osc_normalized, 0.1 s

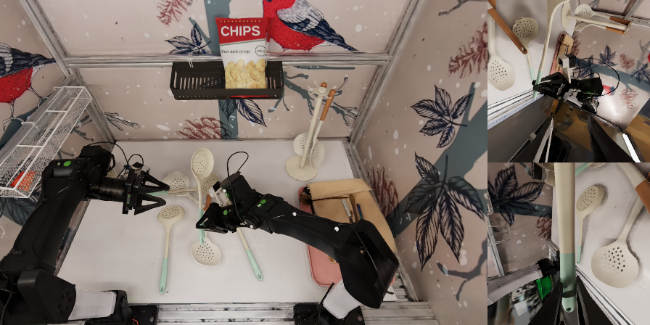R 215 69 184, -1 82 -58, 14 -57 -81, 19. L 240 158 312, 9 -93 -36, 32 -32 89, 45. Camera -113 -56 874, 64 0 -77, -1 -100 0

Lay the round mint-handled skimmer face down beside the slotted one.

[-0.020, -0.004, 0.027, 0.097, 0.015, -0.005, 1.00, -0.035, -0.019, 0.001, -0.012, -0.097, -0.047, 0.04]
